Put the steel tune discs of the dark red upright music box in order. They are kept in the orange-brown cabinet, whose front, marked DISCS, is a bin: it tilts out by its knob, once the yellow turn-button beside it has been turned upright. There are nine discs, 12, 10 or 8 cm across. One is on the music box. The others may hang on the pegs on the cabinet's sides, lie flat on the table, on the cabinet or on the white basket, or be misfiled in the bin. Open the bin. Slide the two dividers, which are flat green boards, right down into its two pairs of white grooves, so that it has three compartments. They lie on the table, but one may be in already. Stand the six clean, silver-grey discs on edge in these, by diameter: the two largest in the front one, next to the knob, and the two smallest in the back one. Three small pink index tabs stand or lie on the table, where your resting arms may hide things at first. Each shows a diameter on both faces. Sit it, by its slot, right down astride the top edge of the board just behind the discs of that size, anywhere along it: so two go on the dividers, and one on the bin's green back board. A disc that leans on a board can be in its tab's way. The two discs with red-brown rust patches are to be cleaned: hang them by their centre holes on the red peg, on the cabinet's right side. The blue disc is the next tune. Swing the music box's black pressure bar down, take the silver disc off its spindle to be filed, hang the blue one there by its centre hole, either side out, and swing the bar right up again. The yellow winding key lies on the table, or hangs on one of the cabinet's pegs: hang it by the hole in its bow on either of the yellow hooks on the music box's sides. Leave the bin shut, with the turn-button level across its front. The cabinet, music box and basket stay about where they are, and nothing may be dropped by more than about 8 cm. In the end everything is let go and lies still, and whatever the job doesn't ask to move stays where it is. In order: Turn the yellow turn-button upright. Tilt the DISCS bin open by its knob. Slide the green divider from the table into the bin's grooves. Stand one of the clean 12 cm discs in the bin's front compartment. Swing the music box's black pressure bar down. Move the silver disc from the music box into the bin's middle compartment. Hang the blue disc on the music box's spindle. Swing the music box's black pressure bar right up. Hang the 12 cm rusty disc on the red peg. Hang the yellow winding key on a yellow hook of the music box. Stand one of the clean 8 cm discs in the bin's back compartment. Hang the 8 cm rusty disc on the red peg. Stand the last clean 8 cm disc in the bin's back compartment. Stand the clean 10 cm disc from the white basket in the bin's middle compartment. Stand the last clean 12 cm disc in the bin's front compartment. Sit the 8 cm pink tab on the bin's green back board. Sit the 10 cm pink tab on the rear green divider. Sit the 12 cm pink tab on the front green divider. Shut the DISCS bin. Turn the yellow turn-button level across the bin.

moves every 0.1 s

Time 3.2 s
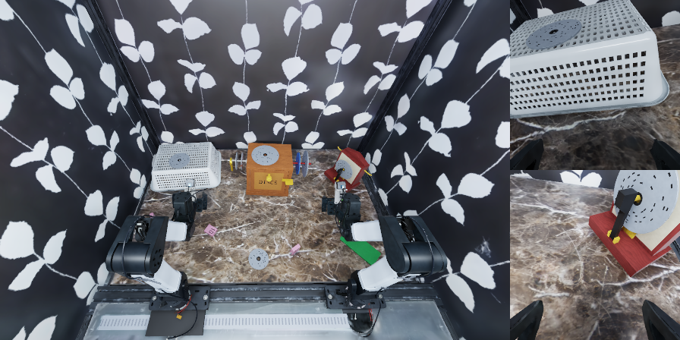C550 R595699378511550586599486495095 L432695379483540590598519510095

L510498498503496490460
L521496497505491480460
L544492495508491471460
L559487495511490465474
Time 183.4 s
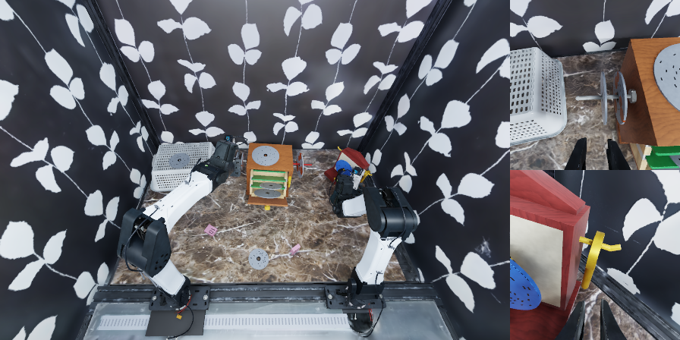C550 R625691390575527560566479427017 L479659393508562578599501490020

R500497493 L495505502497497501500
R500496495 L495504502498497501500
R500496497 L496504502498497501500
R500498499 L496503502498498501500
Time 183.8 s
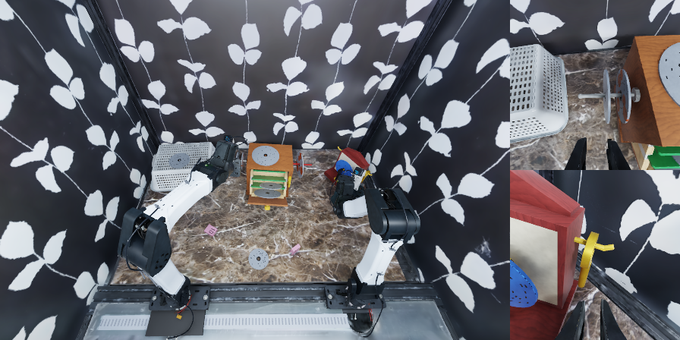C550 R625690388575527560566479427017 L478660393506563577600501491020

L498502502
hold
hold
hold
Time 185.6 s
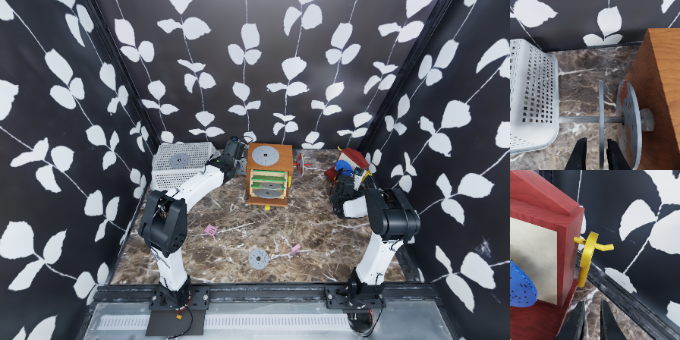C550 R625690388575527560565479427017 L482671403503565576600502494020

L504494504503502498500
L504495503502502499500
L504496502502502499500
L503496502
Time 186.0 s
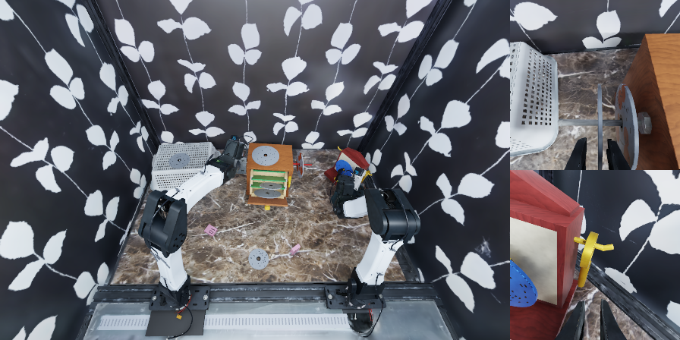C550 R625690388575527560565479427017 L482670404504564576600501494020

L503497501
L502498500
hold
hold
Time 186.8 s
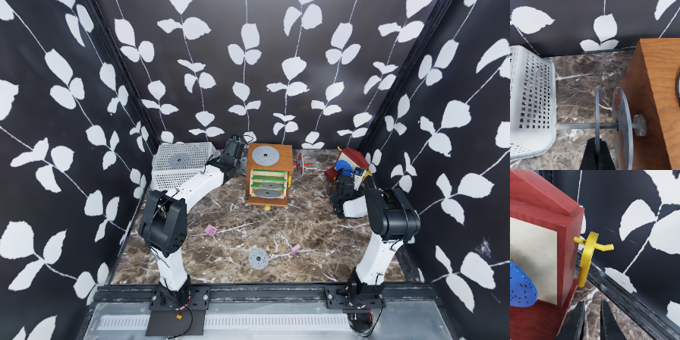C550 R625690388575527560565479427017 L483669404505564577600501493003

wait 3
L500500499
hold
L497499500
L493498501500501500498
L486498502
L480498502
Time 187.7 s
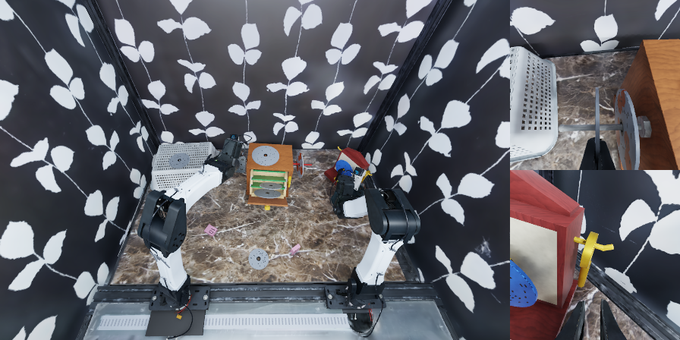C550 R625690388575527560565479427017 L481669405506564577600500492003

L478498500
L479499500
L484499500
L489499500
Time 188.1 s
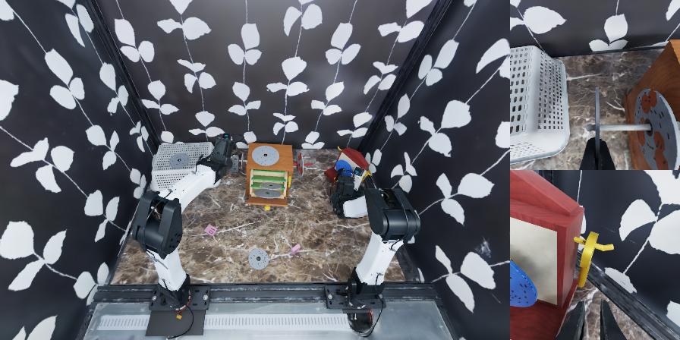C550 R625690388575527560565479427017 L475669405506564577600501492003

L489499500
L487499500
L481499500
L476499500500498501498
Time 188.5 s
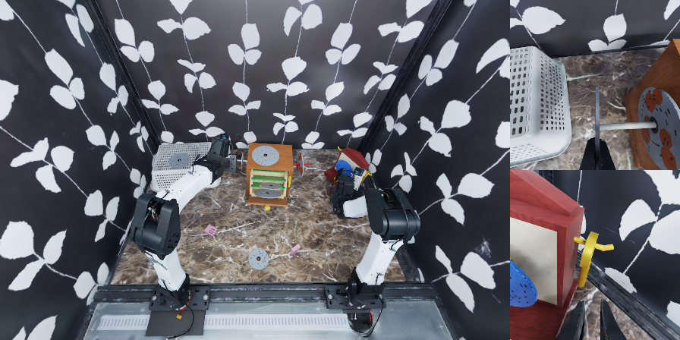C550 R625690388575527560565479427017 L472669405507564577600500491003

L478499500500497501498
L488499499
L499498498
L502497497
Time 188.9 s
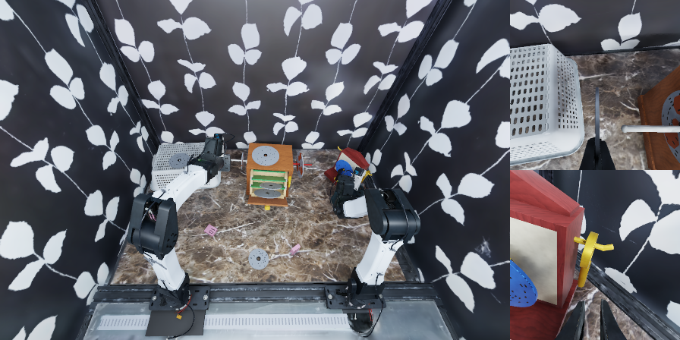C550 R625690388575527560565479427017 L466669406504564577600501494003

L502497497
L502497497
L502497498
L502499499
L502500499
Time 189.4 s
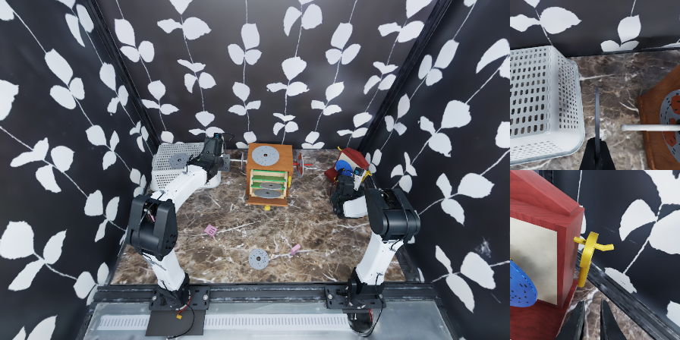C550 R625690388575527560565479427017 L466668405504564577600501494003

L502501499
L502501499
hold
hold
hold
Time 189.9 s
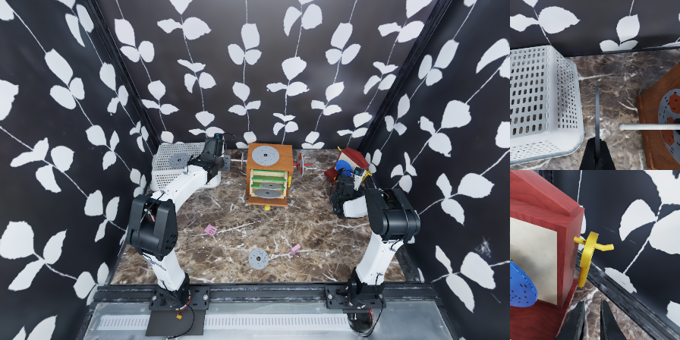C550 R625690388575527560565479427017 L467669405505564577600501494003

hold
L499496498497504506498
L499492496494508512498
L502474499493513518498
L506457504495516522498
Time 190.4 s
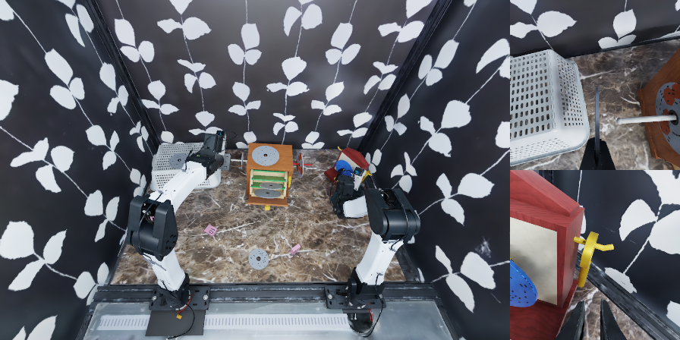C550 R625690388575527560565479427017 L467662405505566575598510485003

L516451502496520526498
L522460496495522531498
L533478482494524534498
L540490472494526535498
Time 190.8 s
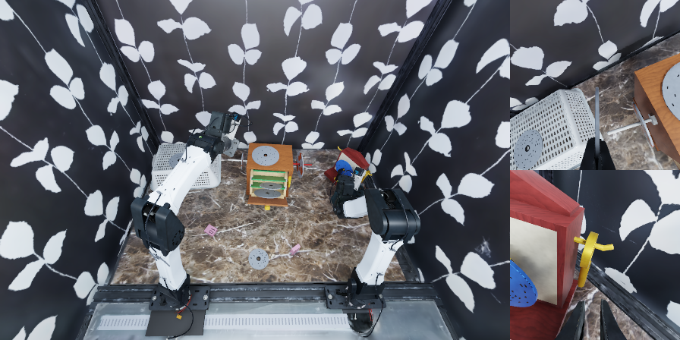C550 R625690388575527560565479427017 L478641404508563577587534464003

L544507461493525535498
L545513458494524533498
L543517456496522531498
L541515455497521529498
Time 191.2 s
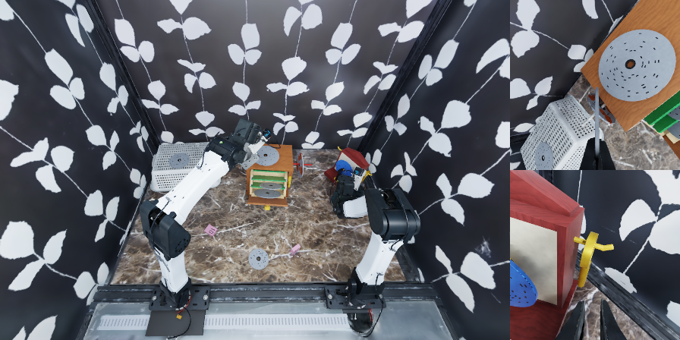C550 R625690388575527560565479427017 L498643389511568572560554440003

L538514456499520528498
L536513455499520528498
L538513458500521528498
L541513460501522527498
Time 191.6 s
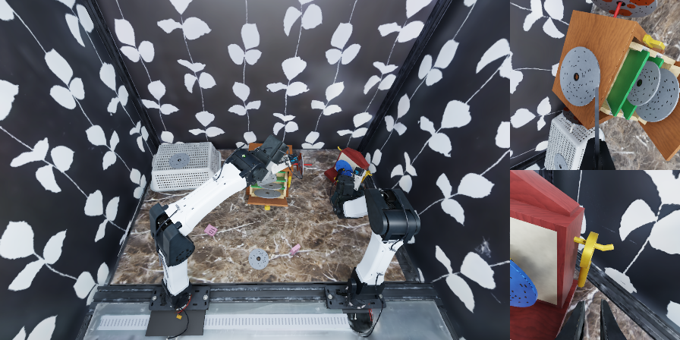C550 R625690388575527560565479427017 L514645373514571570527565429003

L540524477500521527498
L539537491499520527498
L517545514497511523498
L497546529497504518498
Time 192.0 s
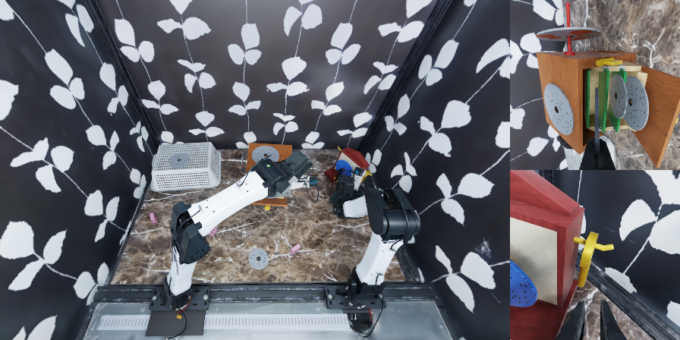C550 R625690388575527560565479427017 L526654368513574566497566425003

L484533532498499512498
L481524531499496507498
L489519521499497505498
L497518512498498504498
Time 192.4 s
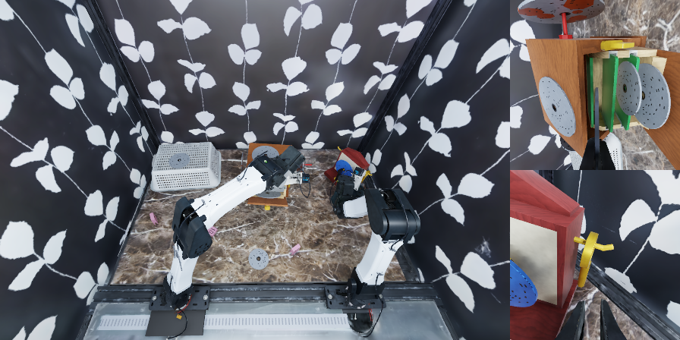C550 R625690388575527560565479427017 L521657374508575566495566425003

L500518507498499504498
L500516506498499504498
L500515506498499503498
L499515506498498503498
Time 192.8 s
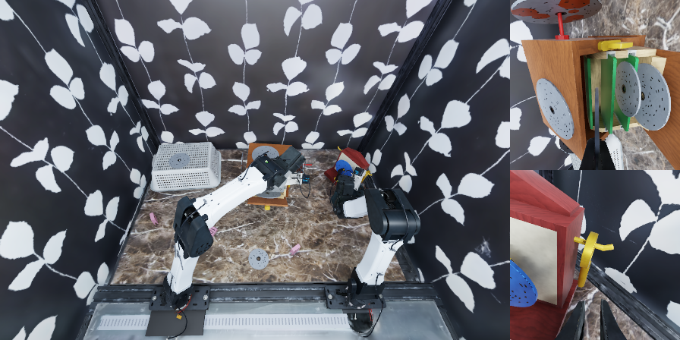C550 R625690388575527560565479427017 L522659375507576565493565425003

L499513505499498502498
L498506504
L498500503
L498499502
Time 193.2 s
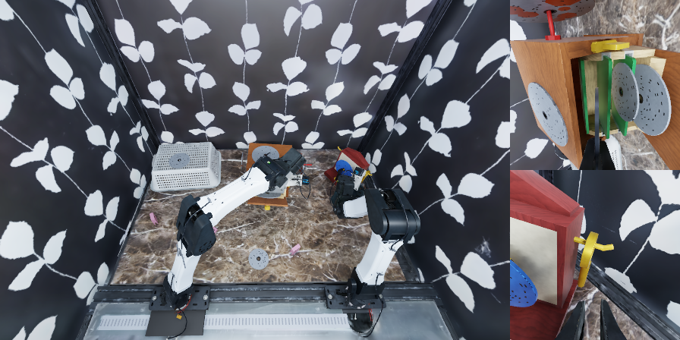C550 R625690388575527560565479427017 L522662376505576564493565424003

L498499501
hold
hold
hold
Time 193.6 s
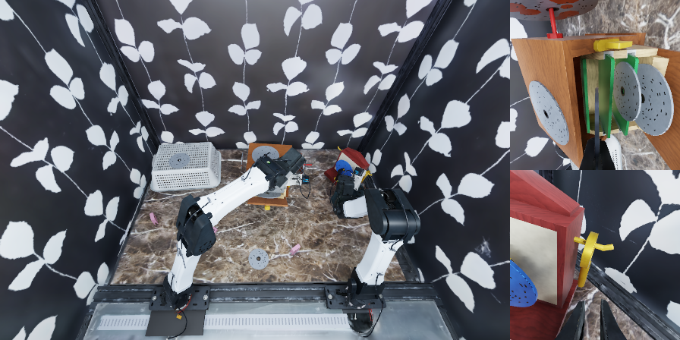C550 R625690388575527560565479427017 L522662376505576565494565424003

hold
L499502501
L499504502
L500506504
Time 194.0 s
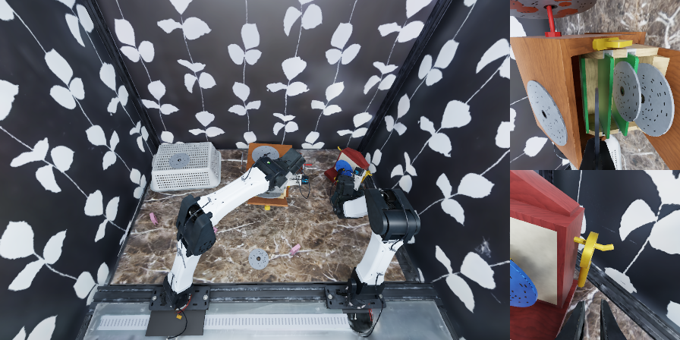C550 R625690388575527560565479427017 L521663377504576565494565424003

L500508505
L502509507
L502511508
L504512510
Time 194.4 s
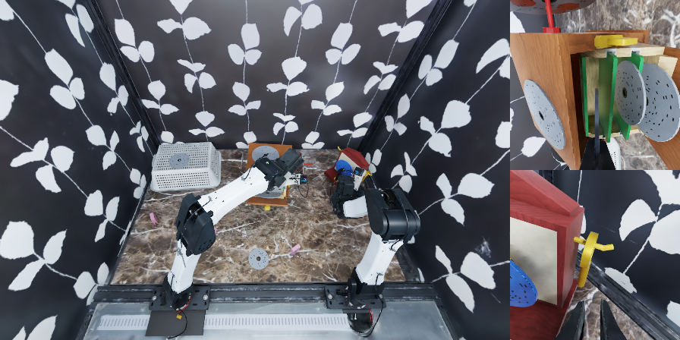C550 R625690388575527560565479427017 L521665379504575565496566425003

L505515511
L505519513499503501498
L505521514499503501498
L505522516499503501498
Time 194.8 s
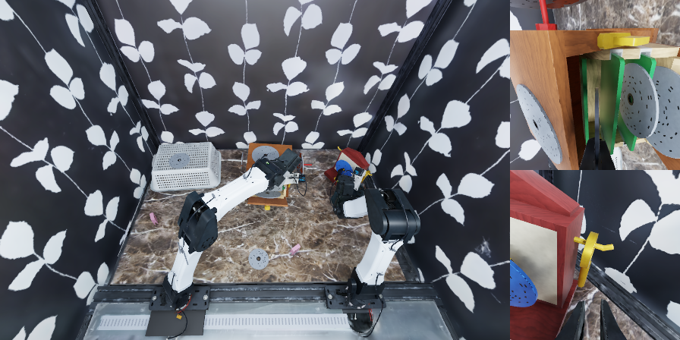C550 R625690388575527560565479427017 L520669383503575566496566425003

L506521516499503500498
L506519514498504500498
L506517511498504500498
L506514508498504500498
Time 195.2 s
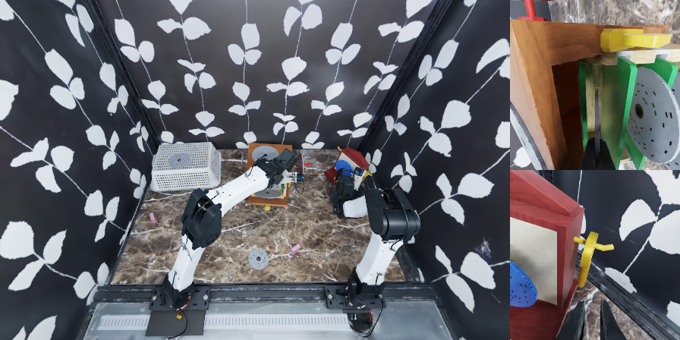C550 R625690388575527560566479427017 L520674388503575566496566425003

L507513507499503500498
L507510504499503500498
L506507502499503500498
L505505500498503500498
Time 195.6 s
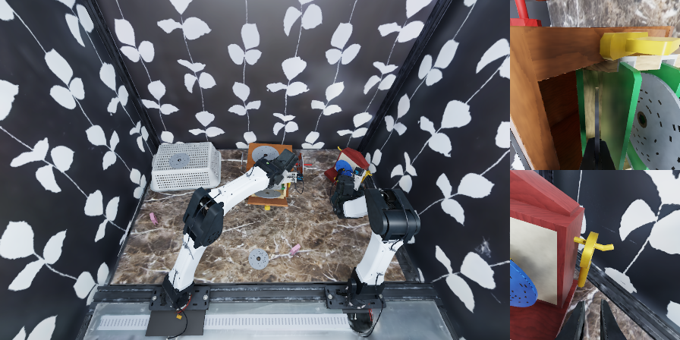C550 R625690388575527560566479427017 L521676389503575566496566425003

L504504500498503500498
L504504500498503500498
L504504499498503501498
L504503499499503501498
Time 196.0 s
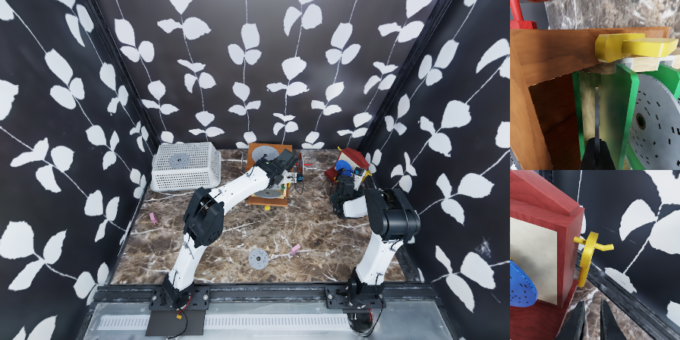C550 R625690388575527560566479427017 L521677389503576565495565424003

L503501500
L503498500
L502497500
L502497500
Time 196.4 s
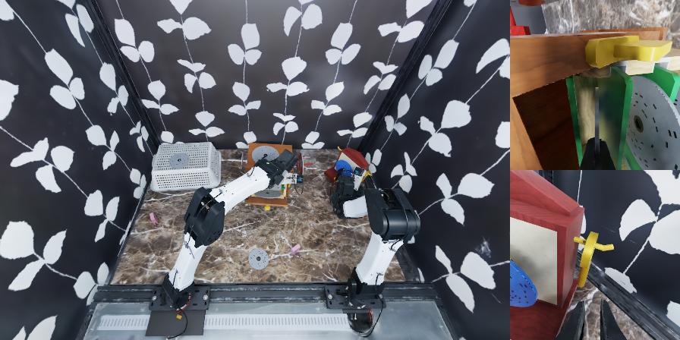C550 R625690388575527560566479427017 L521677389504577564493564424003

L501497500
L501498500
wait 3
L500499500500499500514
L499500500500499500509
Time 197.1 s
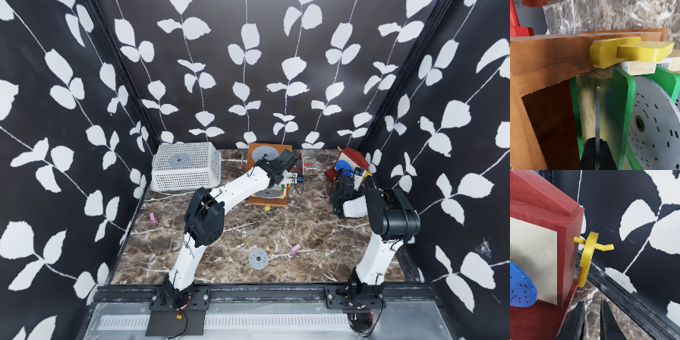C550 R625690388575527560566479427017 L522677389504576565493565424009

L499497496499499500506
L497496491
L496490485
L495482480
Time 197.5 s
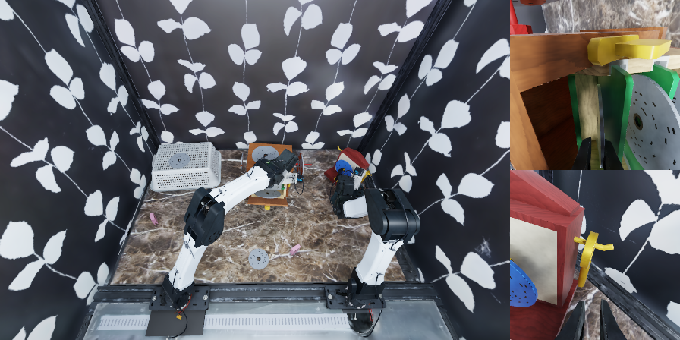C550 R625690388575527560566479427017 L521677388503577563493564423012

L496473474499498499500
L495463469499496497500
L486455474499488490500
L477451481498481484500
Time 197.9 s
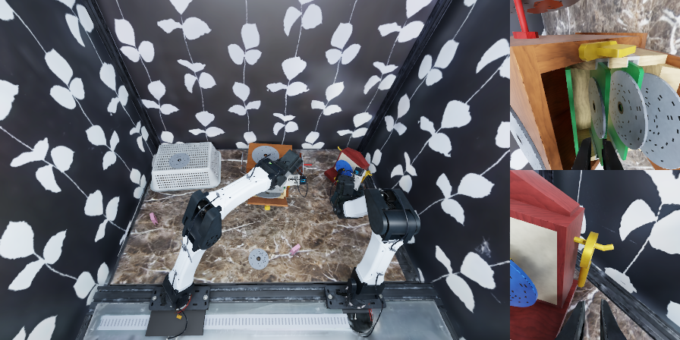C550 R625690388575527560566479427017 L522671381504579562498562421012

L464456492497472479500
L457462499495467475500
L452471505493463473500
L452475507493462472500
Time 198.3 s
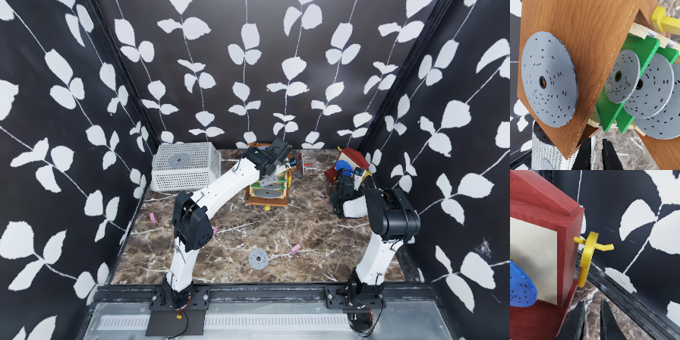C550 R625690388575527560566479427017 L510662384502580560536555425012

L458478507493462472500
L462479506493463471500
L464481507494463471500
L464487509494462471500
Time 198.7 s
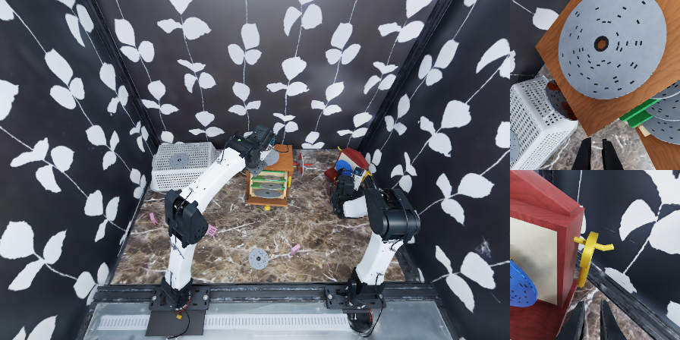C550 R625690388575527560566479427017 L500658389501582557570540440012

L466492511494463473500
L468494513494463473500
L473497514495467476500
L476505514494470479500
